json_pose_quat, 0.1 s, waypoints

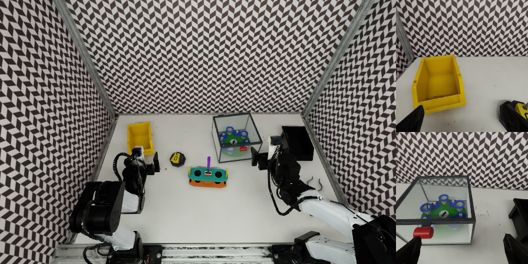R 361 -208 189, 96 12 -27, 13 -99 1, 94. L 373 304 129, 99 -1 -16, -1 -100 1, 94. Camera -117 62 886, 63 1 -77, 0 -100 -1
{"right": {"position": [0.361, -0.208, 0.189], "rotation": [0.035, -0.794, -0.053, -0.605], "gripper": 0.094}, "left": {"position": [0.373, 0.304, 0.129], "rotation": [0.006, 0.761, -0.003, 0.649], "gripper": 0.094}}

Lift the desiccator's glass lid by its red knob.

{"right": {"position": [0.343, -0.170, 0.195], "rotation": [0.023, -0.854, -0.054, -0.517]}}
